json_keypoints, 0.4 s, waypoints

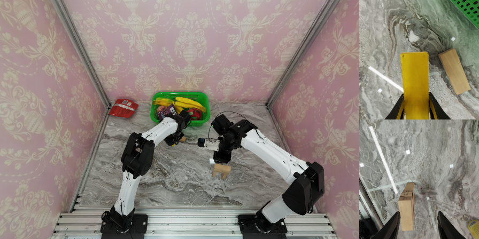R 252 -116 170, 7 16 -98, 96 -26 2, 53. L 397 109 65, 19 18 -96, 64 -77 -2, 29. Camera -109 58 897, 62 0 -78, 0 -100 0
{"right": {"points": [244.3, -135.3, 288.2, 217.1, -106.3, 169.3, 287.4, -125.4, 170.9]}, "left": {"points": [374.1, 86.6, 180.8, 412.9, 89.9, 64.6, 381.5, 127.6, 65.6]}}

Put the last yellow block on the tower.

{"right": {"points": [331.2, -89.2, 252.6, 316.2, -21.6, 146.9, 390.8, -48.5, 148.9]}, "left": {"points": [327.3, 153.0, 234.6, 359.5, 162.3, 119.0, 348.9, 179.2, 119.1]}}
